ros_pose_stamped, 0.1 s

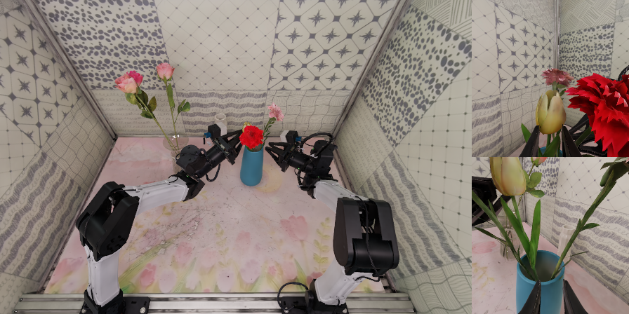R 462 -190 235, 59 80 -5, 80 -59 8, 23. L 449 -83 310, 56 -77 30, -81 -58 1, 23. Camera -46 -60 800, 63 0 -77, 0 -100 1
right_pose: {position: {x: 0.4622, y: -0.1896, z: 0.2352}, orientation: {x: -0.634, y: -0.351, z: -0.627, w: 0.286}}
right_gripper: {position: 0.0232}
left_pose: {position: {x: 0.4486, y: -0.0827, z: 0.3100}, orientation: {x: 0.527, y: -0.265, z: 0.716, w: 0.373}}
left_gripper: {position: 0.0235}

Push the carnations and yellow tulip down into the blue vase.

right_pose: {position: {x: 0.4375, y: -0.2100, z: 0.2565}, orientation: {x: -0.616, y: -0.366, z: -0.634, w: 0.289}}
right_gripper: {position: 0.0239}
left_pose: {position: {x: 0.4328, y: -0.0562, z: 0.3268}, orientation: {x: 0.514, y: -0.266, z: 0.722, w: 0.380}}
left_gripper: {position: 0.0239}
